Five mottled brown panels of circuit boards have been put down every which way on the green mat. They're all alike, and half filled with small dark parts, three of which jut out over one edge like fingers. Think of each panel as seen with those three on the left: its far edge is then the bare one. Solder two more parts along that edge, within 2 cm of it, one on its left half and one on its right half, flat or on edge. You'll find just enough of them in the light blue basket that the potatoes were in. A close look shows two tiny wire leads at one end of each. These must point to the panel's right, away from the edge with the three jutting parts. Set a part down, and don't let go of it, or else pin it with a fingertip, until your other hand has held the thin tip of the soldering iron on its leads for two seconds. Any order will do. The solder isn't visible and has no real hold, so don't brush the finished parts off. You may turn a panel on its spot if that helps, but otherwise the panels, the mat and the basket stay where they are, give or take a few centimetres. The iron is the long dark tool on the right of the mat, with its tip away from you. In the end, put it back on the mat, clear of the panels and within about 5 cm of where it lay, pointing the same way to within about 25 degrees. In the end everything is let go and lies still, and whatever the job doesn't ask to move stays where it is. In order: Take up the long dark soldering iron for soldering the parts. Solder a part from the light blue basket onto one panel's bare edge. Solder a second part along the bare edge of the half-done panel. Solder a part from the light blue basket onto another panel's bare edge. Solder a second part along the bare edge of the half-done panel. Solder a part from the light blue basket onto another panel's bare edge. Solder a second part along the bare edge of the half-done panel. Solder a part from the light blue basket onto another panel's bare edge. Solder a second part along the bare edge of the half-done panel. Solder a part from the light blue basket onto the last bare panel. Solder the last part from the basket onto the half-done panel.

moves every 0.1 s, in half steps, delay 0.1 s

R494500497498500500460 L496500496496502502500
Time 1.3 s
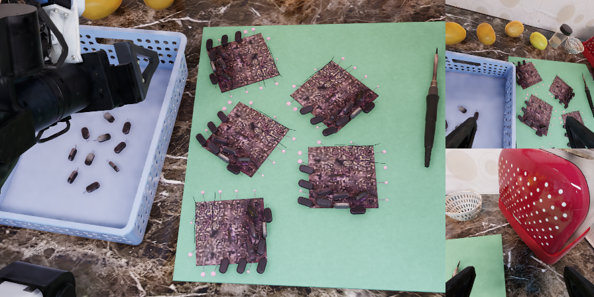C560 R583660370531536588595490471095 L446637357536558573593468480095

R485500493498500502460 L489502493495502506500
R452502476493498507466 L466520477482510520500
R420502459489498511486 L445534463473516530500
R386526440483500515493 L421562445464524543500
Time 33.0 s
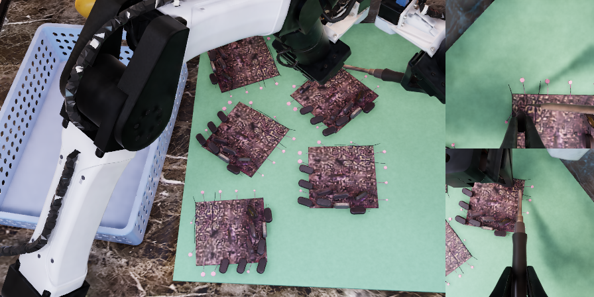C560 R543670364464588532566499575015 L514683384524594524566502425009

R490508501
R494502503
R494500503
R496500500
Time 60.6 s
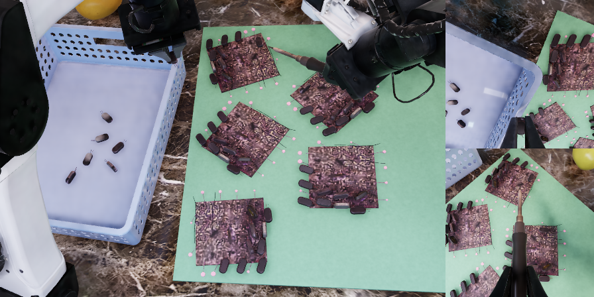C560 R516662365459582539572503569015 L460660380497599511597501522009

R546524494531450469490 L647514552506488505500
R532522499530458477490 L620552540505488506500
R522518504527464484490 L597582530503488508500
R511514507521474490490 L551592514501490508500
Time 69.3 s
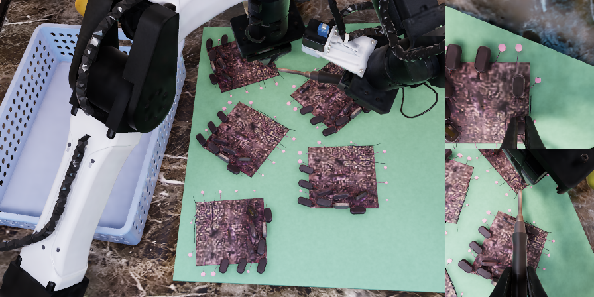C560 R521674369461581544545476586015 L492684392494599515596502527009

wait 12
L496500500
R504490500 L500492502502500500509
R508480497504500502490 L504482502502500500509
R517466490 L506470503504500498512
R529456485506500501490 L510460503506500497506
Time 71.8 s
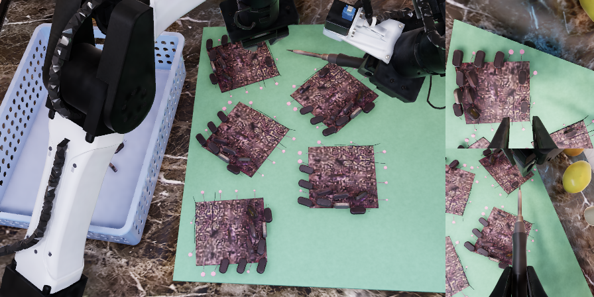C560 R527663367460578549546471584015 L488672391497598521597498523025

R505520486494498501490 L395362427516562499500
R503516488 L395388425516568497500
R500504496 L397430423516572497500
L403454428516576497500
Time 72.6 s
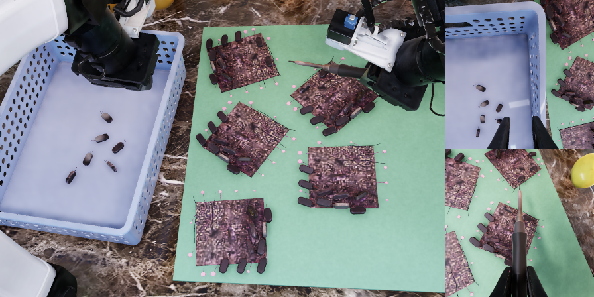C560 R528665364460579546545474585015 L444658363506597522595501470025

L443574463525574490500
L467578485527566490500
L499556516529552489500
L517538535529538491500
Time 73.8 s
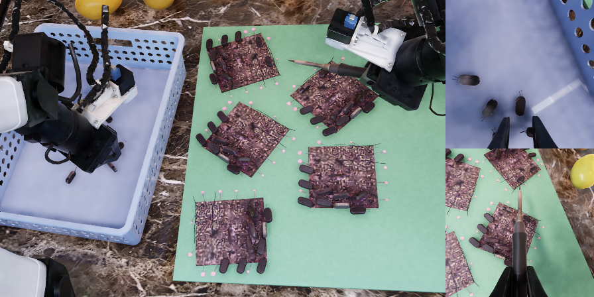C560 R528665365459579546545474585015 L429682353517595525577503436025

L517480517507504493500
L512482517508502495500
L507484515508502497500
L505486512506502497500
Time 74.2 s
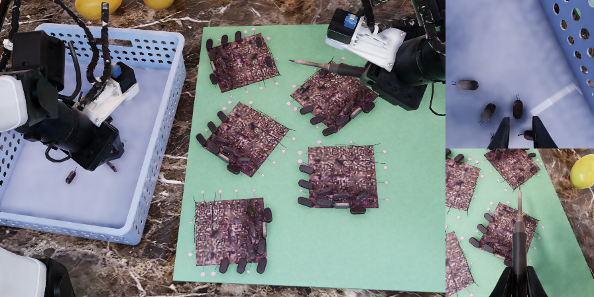C560 R528665365459579546545474585015 L431681354520594526576501435025

L503490508
L501492506
hold
hold
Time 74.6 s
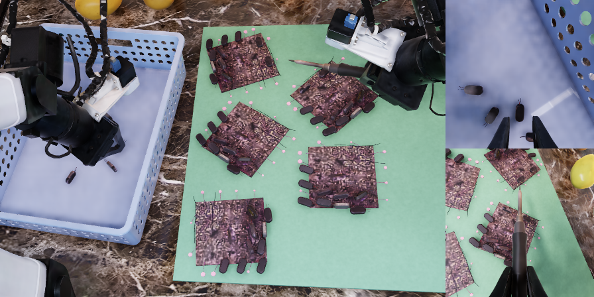C560 R528665365459579546545474585015 L431680355522594528576502435025

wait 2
L498508498500502502500
L498514498500504502500
L498522498
L498532496
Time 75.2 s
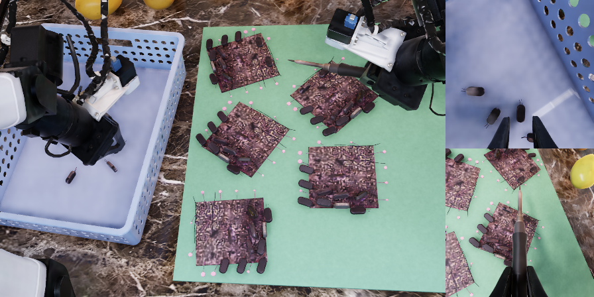C560 R528665365459579546545474585015 L431679356522593529575503434025

L497536492
L497538486492502501500
L497530486492500501500
L497524488494500501500
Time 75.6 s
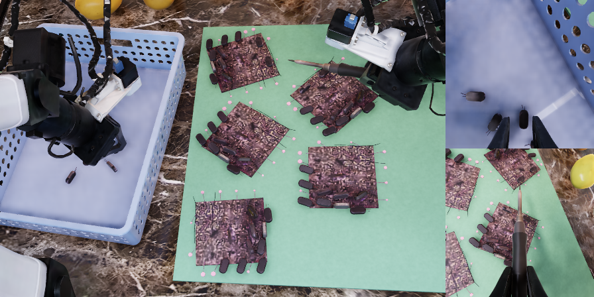C560 R528665365459579546545474585015 L431681357522593530574504433025

L499520486
L499520486494500501500
L499522484494500499500
L497520486494500499500
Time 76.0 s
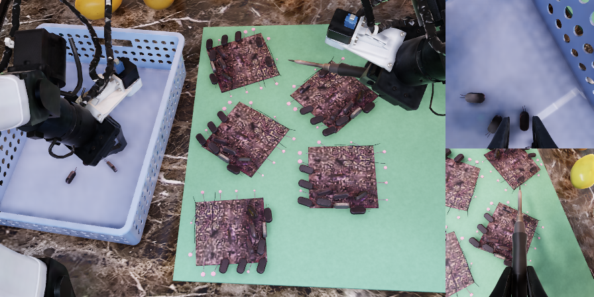C560 R528665365459579546545474585015 L431682357522593530574504433025

L499512490
L500504496
hold
hold
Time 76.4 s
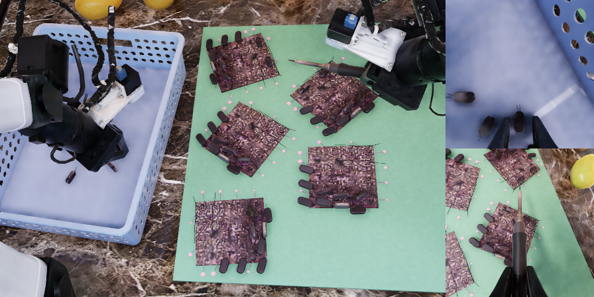C560 R528665365459579546545474585015 L432684355522594527574502432025

hold
hold
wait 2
L500498500500500502482
L500498500500500502482
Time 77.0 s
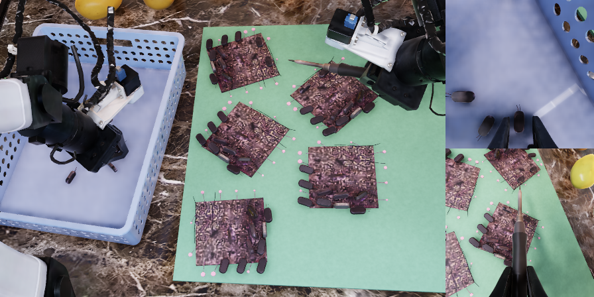C560 R528665365459579546545474585015 L431684355522594527574502432021

L498498500500500500491
hold
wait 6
R500498500498498500490 L500490500
R500498500496496500490 L500482502
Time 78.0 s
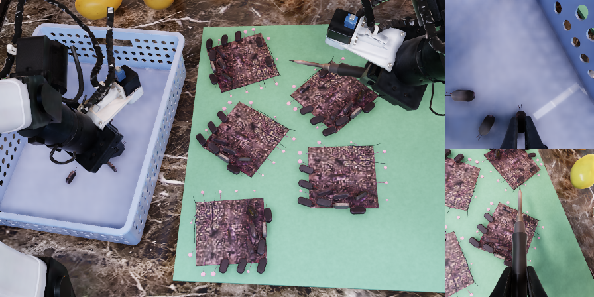C560 R528665365459579546545474585015 L431684355522594527574502432009

R498490502488490501490 L508444505500506502500
R494484503480482502490 L515408511500512502500
R486480503470474503490 L546378520500540504500
R485494493460466501490 L576370516496566504500
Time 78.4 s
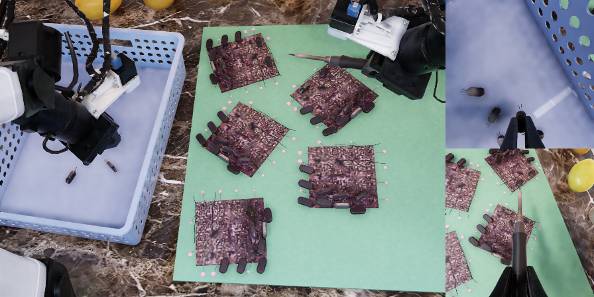C560 R528661367457579543542475587015 L432675357523593528571503430009

R484510477450460500490 L611406508489592507500
R483518467444456501490 L626446499483606510500
R481524462442454499490 L634492494481614514500
R478528458440454499490 L632510497483618515500
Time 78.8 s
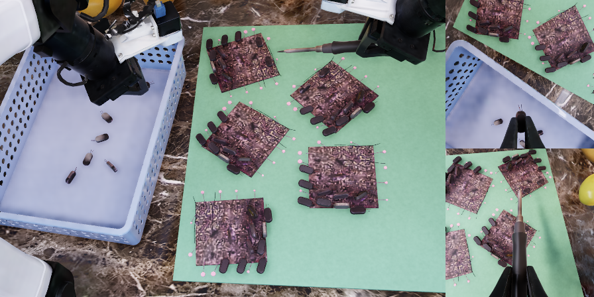C560 R526657372452584523527489596015 L451658364530594518533507406009

R480536454444458497490 L629522505491618513500
R482540451446462497490 L627532511495620510500
R484542449452470498490 L607564505495608510500
R484542453458476498490 L588592500495598510500
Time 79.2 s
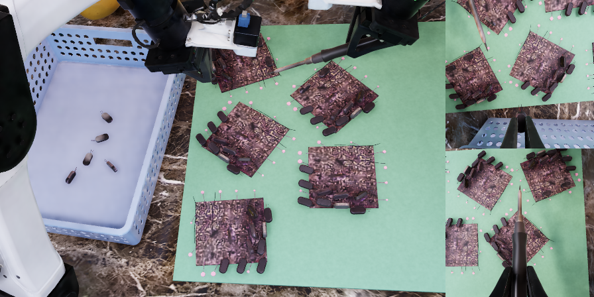C560 R523661373451587499509506599015 L474661369528596498473506404009

R486538455466484499490 L547602492495568508500
R482534459472488500490 L521598492497544506500
R483528463476492502490 L506568497500524504500
R481522468480494502490 L500548500502512504500
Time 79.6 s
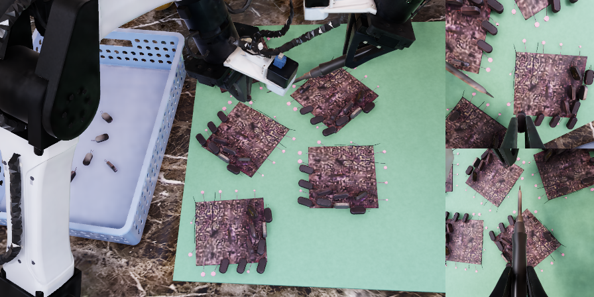C560 R522665372453587488503515599015 L484674368523596487442503418009

R485518471482494502490 L500534500500506504500
R486516473482496502490 L498528496498504504500
R488516473482496502490 L497526494496502504500
R488516475482496502490 L495526492495502506500
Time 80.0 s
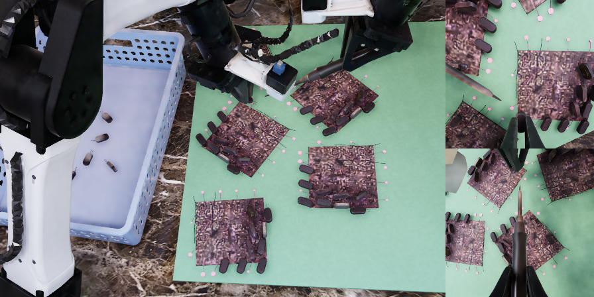C560 R522665371453587487501516599015 L484676369524597489440506420009

R488516473482496502490 L495526490495502506500
R490516473482496502490 L495524488495502506500
R492514475484498499490 L495520490495502506500
R494508482490498499490 L495512494
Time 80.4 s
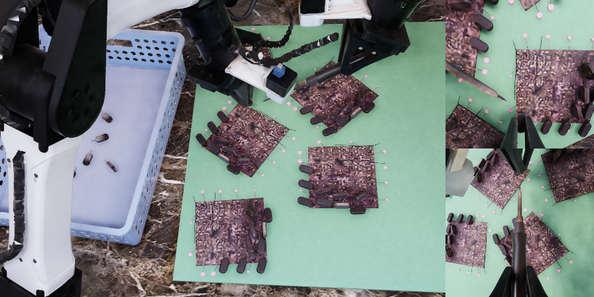C560 R521667370453586483500520598015 L484678369522597488439504421009

R497500492 L498506496
hold
hold
hold
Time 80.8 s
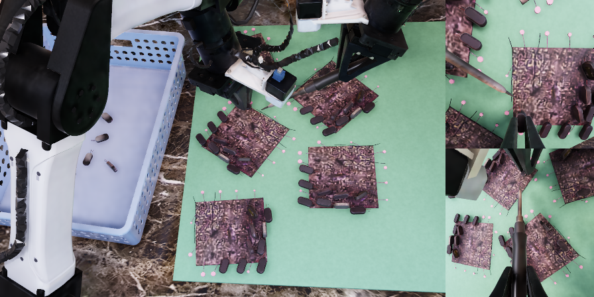C560 R520667368453586479500523597015 L483680368521597487439502421009

hold
hold
hold
hold
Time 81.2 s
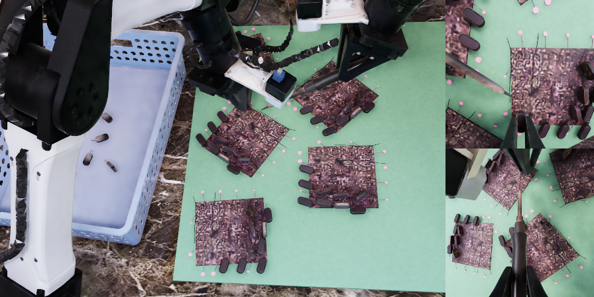C560 R520667368453586479500523597015 L483680368520597486439501421009

hold
L502498504
L502498504
L502500504
L502502502
R500504500 L504510502
R498504500 L504518502502500498500
R496506500 L504522502
R494510501 L502526500
R494510501 L500526498
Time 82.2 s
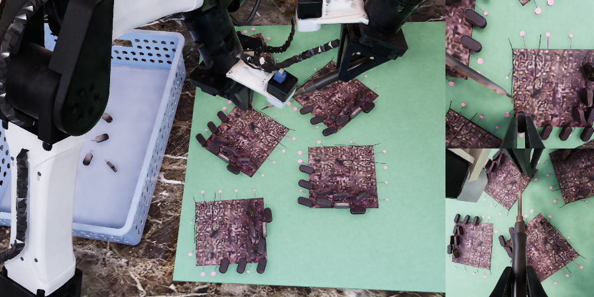C560 R520667368453586479500523597015 L484680368521597487439503421009

R494512499 L500524496
R494512499 L500522496
R496512496 L497520494
R498512496 L497516494
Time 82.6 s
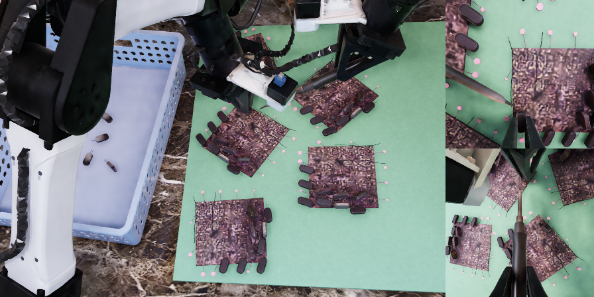C560 R519667368453586480499522598015 L484682368521597487439503421009

R498510496 L500514496
R500510496 L500512498
R499510494 L500512498
R499510494 L500512496
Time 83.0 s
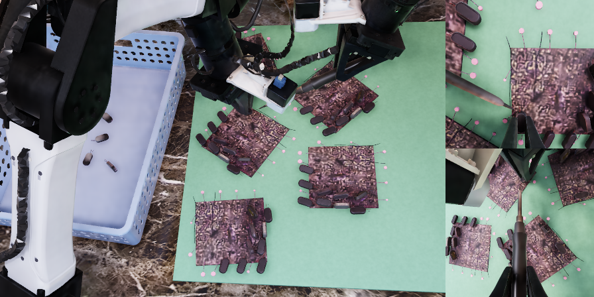C560 R519668369453586480499522598015 L484683368521597487439503421009

R500506496 L500510496
L500508498
L500506498
L500506498
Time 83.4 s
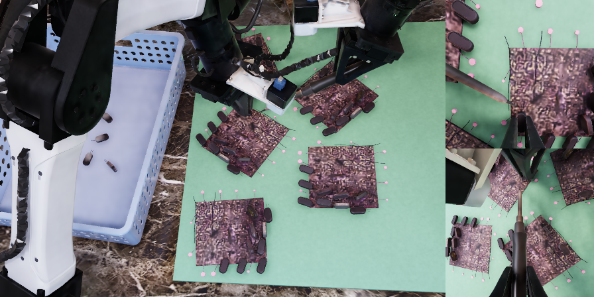C560 R519669368453586479500523597015 L483684368521597487439503421009

L500504498
L500504498
L500504498
L500504498
L500504498
L500504498
L500504498
L500504498
R498502500 L500502498
R496504500
R492508501
R490514501
R490514501
R492514501
R494508501
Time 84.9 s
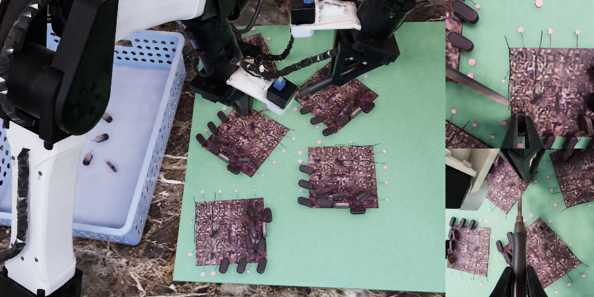C560 R518670368453586480499523597015 L483684368521597487439503421009

R498506500
R498504500
R498504498
hold
hold
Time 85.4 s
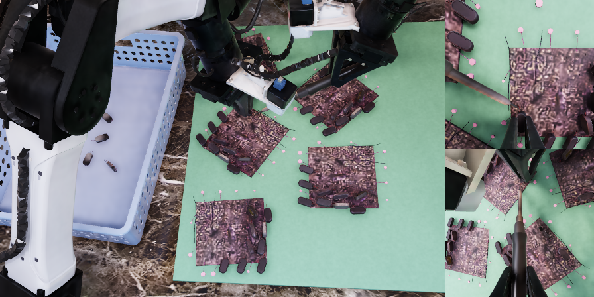C560 R517670368453586480500523597015 L483684368521597487439503421009

hold
hold
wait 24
R504490502502500502490 L502492502500500500509
R508480503 L503486506502500498509
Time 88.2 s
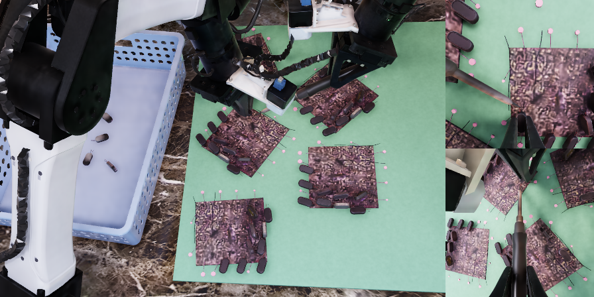C560 R517671368453586480500523597015 L483684368521597487439503421010

R521462506504500504490 L505478508504500498512
R535446507506500503490 L505470510506500495507
R541436509508498503490 L505458510508500495507
R545430512510500503490 L505446510510500495500
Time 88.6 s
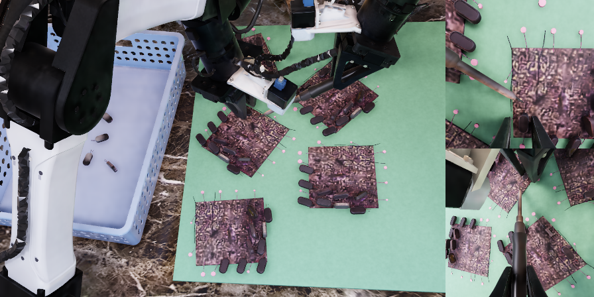C560 R519670367454586478499525597015 L484684368522597488439504421024

R535432511510498505490 L505432512511498493500
R525438506510498503490 L505420514515498491500
R512444505510498503490 L482396504515480493500
R508450503510498503490 L459380493512462495500
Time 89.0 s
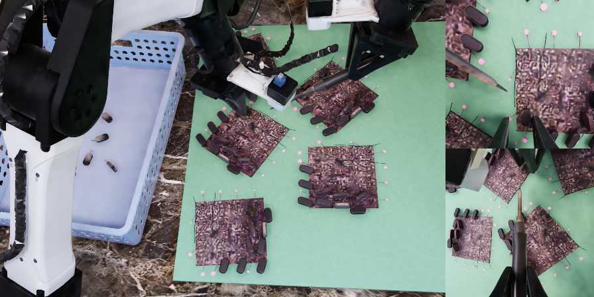C560 R524667368453586478500525597015 L484681369523597490439507421026

R506450505510498503490 L413364471506430497500
R507450507510498503490 L374354463502402500500
R507452507510500505490 L343386449498384502496
R506458505510500503490 L335418444496376502500
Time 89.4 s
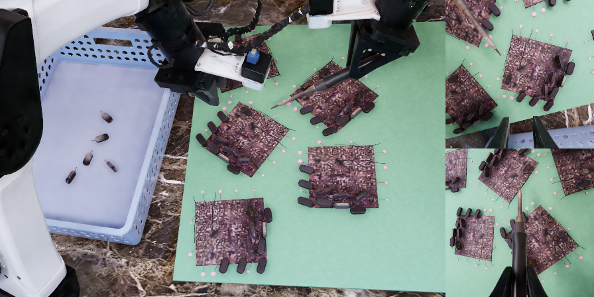C560 R524666368453586479499524597015 L471664364527596501467510406026

R506474501506500503490 L334486438492374501500
R502492502 L336534442492374501500
R500506500 L339570448496374500500
R498508500 L342580461504374500500
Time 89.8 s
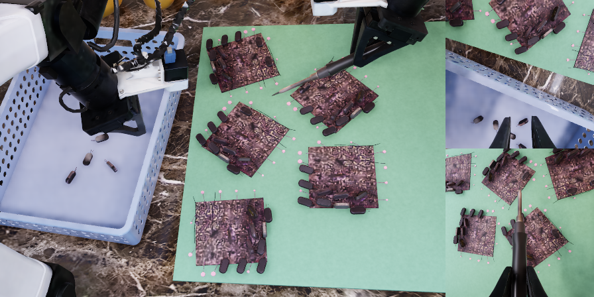C560 R525660369452586482499519598015 L443666350522597507530501405023

R498508500 L356564480512382501500
R498508500 L367546495516390503500
R498508500 L405516516520422504500
R498508502 L436498524519446506500
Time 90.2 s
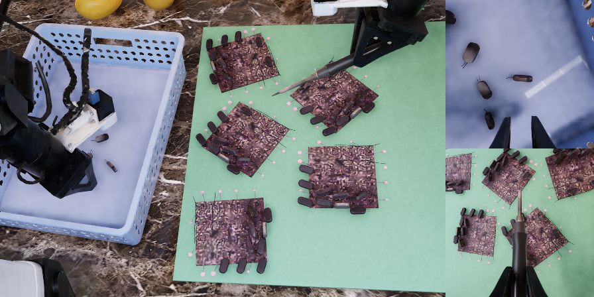C560 R525660369452586482498519598015 L420681339516598513579495439023

R498508500 L465482531519472506500
R498508500 L476478528515484507500
R498508502 L482478524513490507500
R498508500 L484478519511492507500
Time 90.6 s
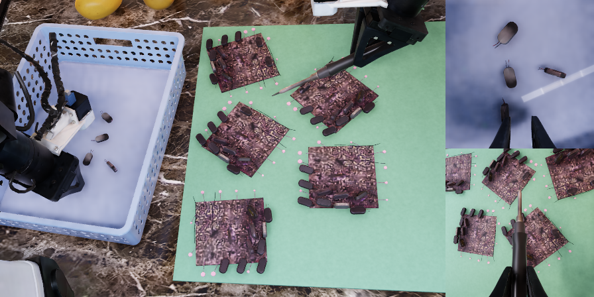C560 R525660369452586482498519598015 L416682340513597518587497451023

R498506500 L483480517511494507500
L485480515509494507500
L487482515508496505500
L491488511504496504500
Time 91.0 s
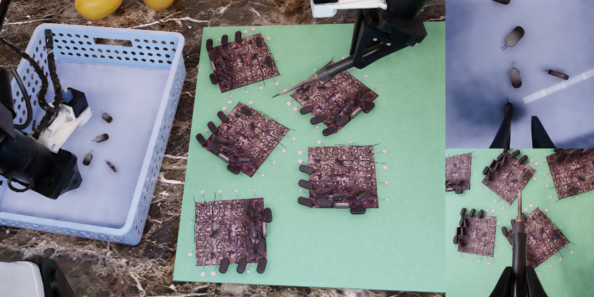C560 R525661369452586482498520598015 L415681341511597521588500452023

L493490511
L495492510
L497492508
L498496502
